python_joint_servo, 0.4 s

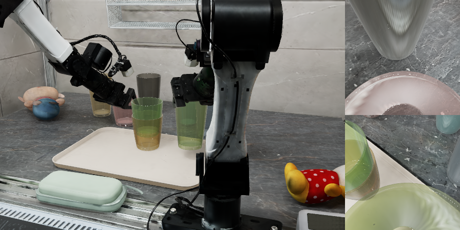R joints 16 63 35 -14 -20 -14, 294 -165 149, 58 51 -63, 63 -77 -4, 82. L joints -23 113 61 13 -1 1, 477 107 70, 72 -30 -63, -38 -92 0, 91. Camera -551 -403 403, 90 31 -31, 32 -95 0
right.servo_j([0.278, 1.096, 0.609, -0.239, -0.341, -0.247])
right.gripper.move(0.082)
left.servo_j([-0.402, 1.967, 1.072, 0.225, -0.009, 0.015])
left.gripper.move(0.091)

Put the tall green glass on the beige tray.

right.servo_j([0.476, 1.059, 0.489, -0.018, -0.007, -0.007])
right.gripper.move(0.041)
left.gripper.move(0.092)
